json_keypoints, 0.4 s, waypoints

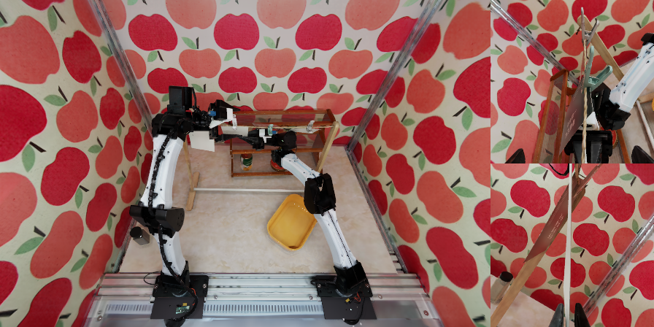R 482 81 325, -15 95 27, 83 -2 55, 10. L 395 94 464, 23 -95 -21, -78 -6 -62, 78. Camera -122 69 882, 64 0 -77, 0 -100 1
{"right": {"points": [500.8, -33.6, 292.8, 470.0, 80.8, 316.7, 494.9, 80.2, 333.1]}, "left": {"points": [367.5, 208.0, 488.6, 356.8, 91.0, 433.6, 433.6, 96.6, 494.3]}}

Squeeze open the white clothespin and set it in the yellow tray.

{"right": {"points": [499.2, -34.4, 299.4, 467.1, 79.6, 323.8, 491.3, 79.0, 340.6]}, "left": {"points": [369.6, 210.8, 483.2, 358.1, 93.8, 429.3, 435.3, 99.4, 487.4]}}
